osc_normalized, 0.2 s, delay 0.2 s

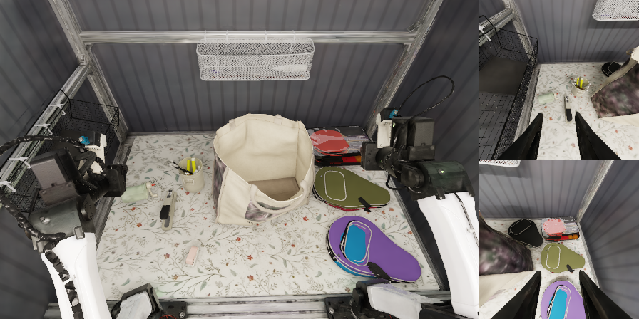R 314 -320 355, 79 -17 -59, -12 -99 12, 55. L 264 357 359, 86 0 -52, 0 -100 0, 45. Camera -137 53 865, 64 -2 -77, -2 -100 0

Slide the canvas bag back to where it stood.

[-0.073, -0.089, -0.040, 0.044, 0.018, 0.035, -0.19, 0.000, 0.000, 0.000, 0.000, 0.000, 0.000, 0.04]
